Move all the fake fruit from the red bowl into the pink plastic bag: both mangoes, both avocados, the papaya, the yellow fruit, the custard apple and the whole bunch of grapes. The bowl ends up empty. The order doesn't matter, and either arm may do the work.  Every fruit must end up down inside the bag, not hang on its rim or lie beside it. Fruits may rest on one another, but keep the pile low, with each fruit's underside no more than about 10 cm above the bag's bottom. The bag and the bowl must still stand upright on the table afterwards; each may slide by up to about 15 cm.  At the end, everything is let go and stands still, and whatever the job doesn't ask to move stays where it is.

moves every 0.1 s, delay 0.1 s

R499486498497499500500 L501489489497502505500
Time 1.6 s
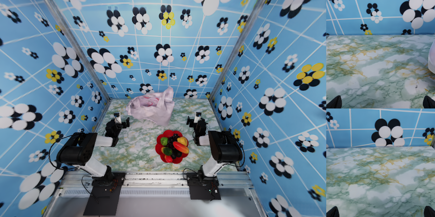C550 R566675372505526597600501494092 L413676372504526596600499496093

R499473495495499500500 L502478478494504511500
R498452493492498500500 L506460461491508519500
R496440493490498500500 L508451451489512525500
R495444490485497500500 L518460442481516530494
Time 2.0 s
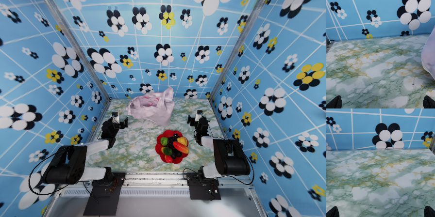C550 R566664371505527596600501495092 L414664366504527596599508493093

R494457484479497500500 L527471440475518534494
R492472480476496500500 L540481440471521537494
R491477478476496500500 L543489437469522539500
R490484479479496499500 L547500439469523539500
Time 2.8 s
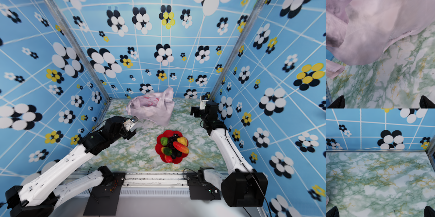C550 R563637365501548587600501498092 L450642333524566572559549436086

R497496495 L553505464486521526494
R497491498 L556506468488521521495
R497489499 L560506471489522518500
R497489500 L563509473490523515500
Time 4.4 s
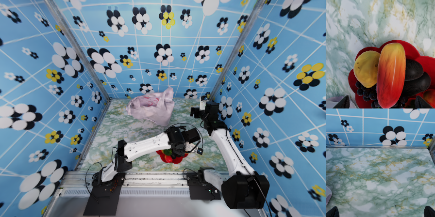C550 R562637364500550586600501500092 L531660304529594520460531414075

L499500493498503502500
L500500494498503502500
L499502494498503502500
L500502494498502501500
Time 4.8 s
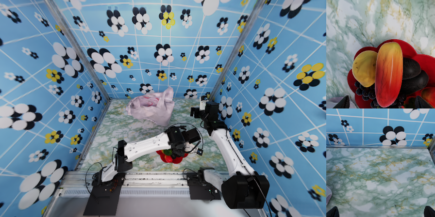C550 R562637364500550586600501500092 L531660303528594519458530414075

L499502496
L500502498
L499502499
hold
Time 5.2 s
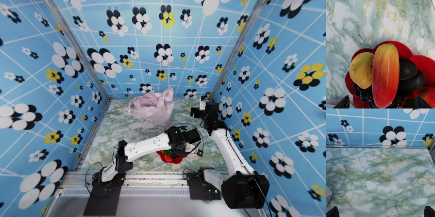C550 R562637364500550586600501500092 L531660302528594517456528415075

hold
L503514500495503497500
L507526500490506492500
L512532502489507490500
L521521506492506485500
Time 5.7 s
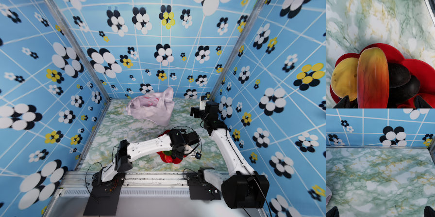C550 R562637364500550586600501500092 L529671300524597509452519415075

L530508508497503483500
L530509505499503486500
L526508504500502489500
L522513504500501492500
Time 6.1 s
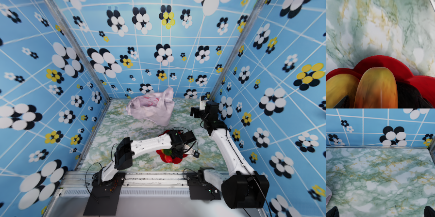C550 R562637364500550586600501500092 L534679302533594503452519415075

L514514503500500496500
L509511502
L506505502
L504502502
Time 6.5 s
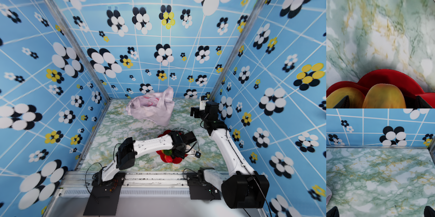C550 R562637364500550586600501500092 L538682302536593502452521415075

L503502502
L502503501
L501503501
L500502501
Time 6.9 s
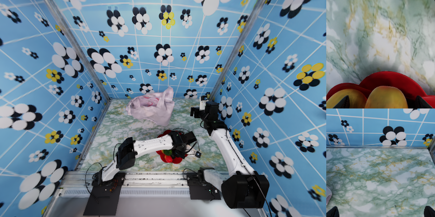C550 R562637364500550586600501500092 L538682302537593503452522415075

hold
hold
hold
hold
L500500500500500500460
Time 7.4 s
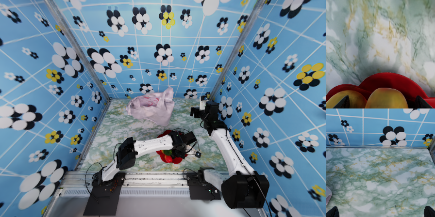C550 R562637364500550586600501500092 L538682302538593503452522415075

L500499500500500500460
L500499500500500500460
L500499501500500500460
L500500500500500500460
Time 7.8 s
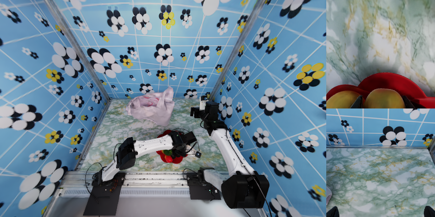C550 R562637364500550586600501500092 L538682302538593502452522415044

L500499500500500500460
L499489500
L497478500500500499490
L495458500501500498490
L494440499501500496490
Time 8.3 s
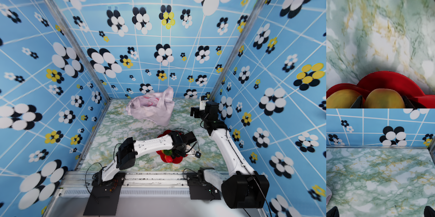C550 R562637364500550586600501500092 L538682302536593502452521415044

L489423502502498494490
L481413504501495494490
L461415514500485496490
L445420526498475498490
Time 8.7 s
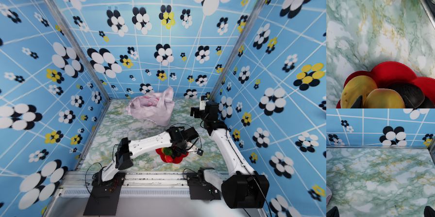C550 R562637364500550586600501500092 L537666303539592503454523414044

L428435538497465500490
L422447545497459501490
L419456547498456500490
L419462545498454500490
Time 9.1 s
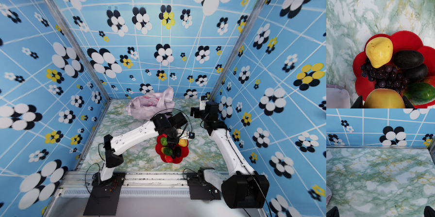C550 R562637364500550586600501500092 L519648315538592512483520403044

L420463544499454499490
L421462544500454497490
L421463545501454495490
L420463545502453494490
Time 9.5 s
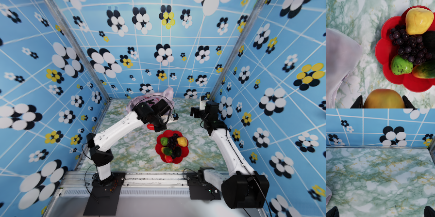C550 R562637364500550586600501500092 L497639332531592525528517405044

L428465550504451491490
L436466554505449489490
L453467555508452486490
L466470555509456485490
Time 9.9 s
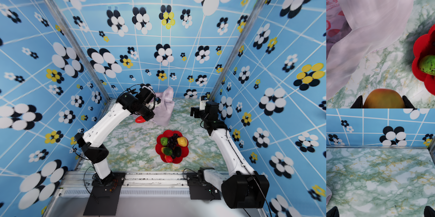C550 R562637364500550586600501500092 L477632350523589539570513430044

L479483546507464488490
L488490540506470490490
L493491525505480493490
L494487514506487495490
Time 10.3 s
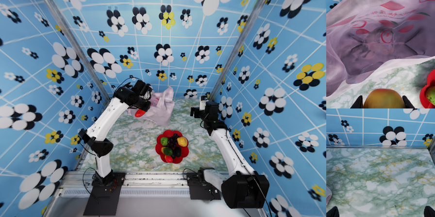C550 R562637364500550586600501500092 L471629363517586548590506457044

L493485508506492497490
L493484506506494498490
L493485506506495499490
L493485506506496499490
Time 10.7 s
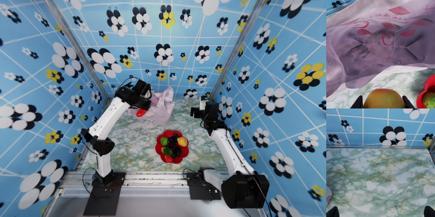C550 R562637364500550586600501500092 L471629365517586549593504463044

L494486505506497500490
L496489503504498500490
L497490500503499500490
L499493499
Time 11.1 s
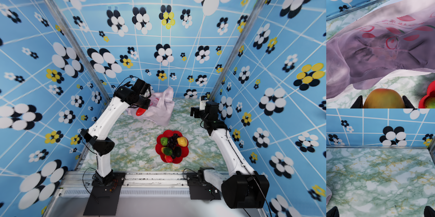C550 R562637364500550586600501500092 L470627366515583553594505466044

L499499498
L499500497
L500500497
L500500497
L500500497
L500500498
L499500498
L499500498
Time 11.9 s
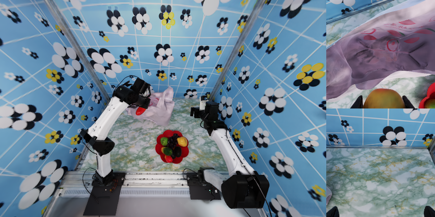C550 R562637364500550586600501500092 L470626367515583554594505466044

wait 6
L506509510501500499490
L512517520502500499490
L520529534503499499490
L526538546505499499490
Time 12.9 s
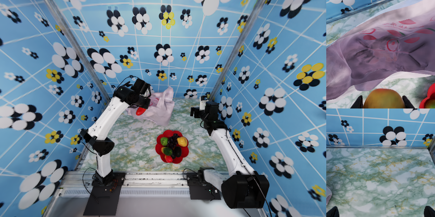C550 R562637364500550586600501500092 L470627367515582555594505466044

L528556555503498501490
L527570559501498502490
L521577555499497504490
L514579549498497505490
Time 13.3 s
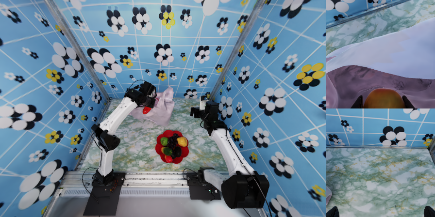C550 R562637364500550586600501500092 L478640380515581556594505467044

L509577540497497505490
L507575533496497505490
L504572524495498505490
L502570517494498505490
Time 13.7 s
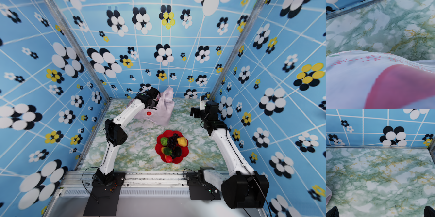C550 R562637364500550586600501500092 L481660390510584553595508469044

L500567511494498505490
L499566508494498505490
L499567507493498505490
L498568506493498506490
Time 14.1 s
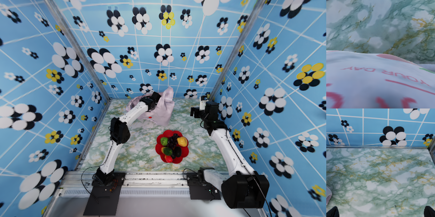C550 R562637364500550586600501500092 L482675391507587548594510469044

L497562505493498505490
L497554504494498505490
L496540503496498503490
L496530504498498502490
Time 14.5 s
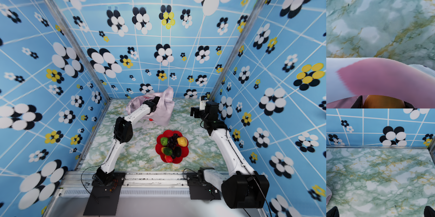C550 R562637364500550586600501500092 L482688392504590543594511468044

L497522504
L496522503498498502490
L496522502498498502490
L496522501498498502490
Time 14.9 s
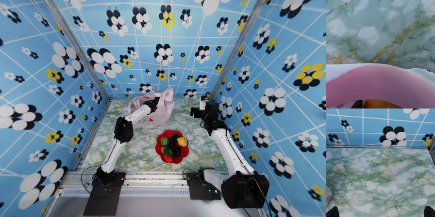C550 R562637364500550586600501500092 L482689392504590543594511468044

L496520501498498502490
L496517500498499502490
L497511499
L499503500
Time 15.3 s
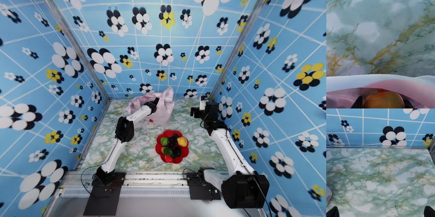C550 R562637364500550586600501500092 L481694392502591542594512469044

hold
L501497501
L501497501
L501497501
L501497501
L501497501
L501498500
L501497501
L501497501
L501497501
hold
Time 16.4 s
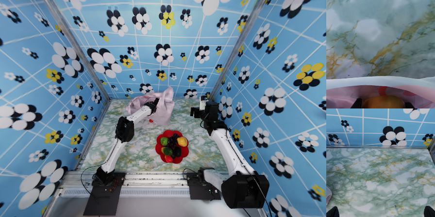C550 R562637364500550586600501500092 L481695392501591542594512469044

hold
hold
L500499499500500500518
L500500499500500500518
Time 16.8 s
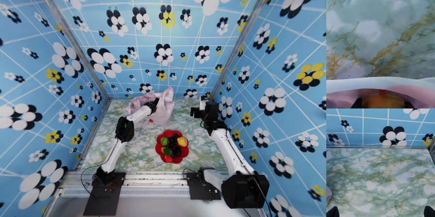C550 R562637364500550586600501500092 L481694393502591542594512469044

L500500499500500500517
hold
hold
hold
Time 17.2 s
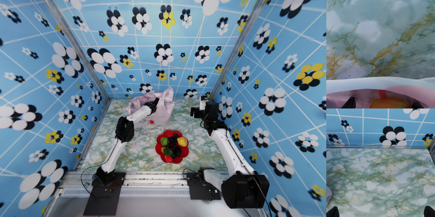C550 R562637364500550586600501500092 L481694393502591542594512469061

L500489499501500500500
L500478500503500499500
L500458500505500497500
L500439500508501496500
L500417499511501494500
L501403498513502493500
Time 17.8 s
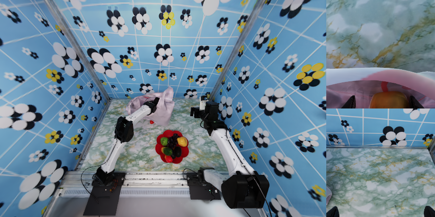C550 R562637364500550586600501500092 L481689392503590544595512470061

L499398491513502493500
L496400483512503493500
L493405469508502493500
L492408460506501492500
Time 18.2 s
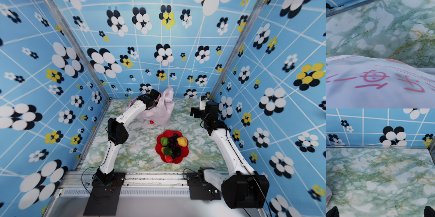C550 R562637364500550586600501500092 L480661392510583555595508471061

L496416447501496487500
L500422436497492481500
L505442422487485477505
L507458412478480474505
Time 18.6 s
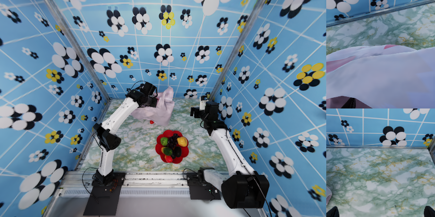C550 R562637364500550586600501500092 L479636378517579559597498476062

L514486407470476477500
L518508405465474481500
L525525408465475487500
L529533413466477491500
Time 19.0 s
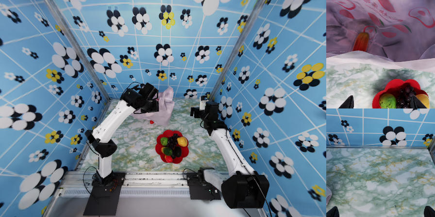C550 R562637364500550586600501500092 L485630354523587544597474499065

L532536419469478495500
L533533424472479497500
L534533427474479499505
L535539429473479502505
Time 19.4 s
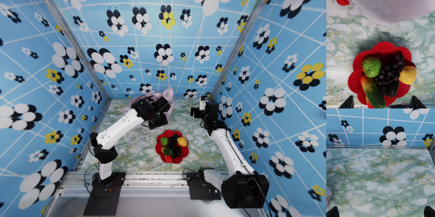C550 R562637364500550586600501500092 L497639329523594524593472522066

L531543435474480504500
L527542441475482506500
L519532452479484505500
L514524461483487505500
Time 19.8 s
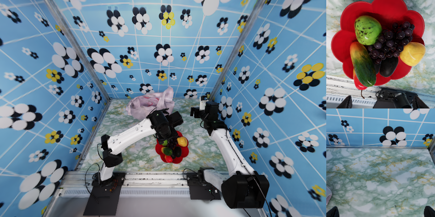C550 R562637364500550586600501500092 L508650311519598507589480541069

L506514475488491504500
L501507484492494503500
L498502490494496502500
L497501491495498502500
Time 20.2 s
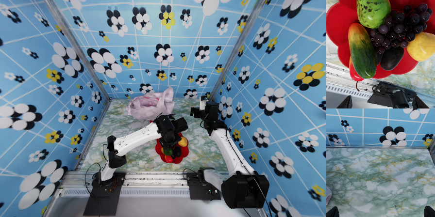C550 R562637364500550586600501500092 L512654305517599501585485550069

L497501492496499502500
L496502492496500502500
L496502493496500503500
L497503494497500502500
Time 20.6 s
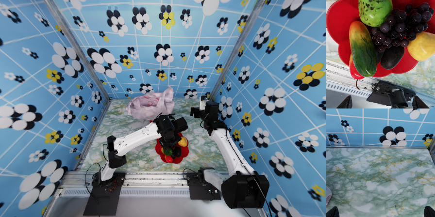C550 R562637364500550586600501500092 L512654304517599499584486552069

L498502496
L498502497
L498502499
L499502499
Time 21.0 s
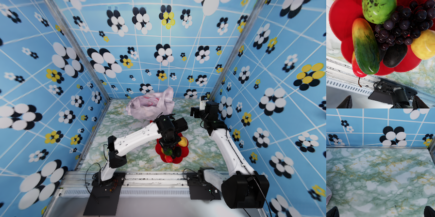C550 R562637364500550586600501500092 L511654303516599497584488552069

L499502500
hold
hold
hold
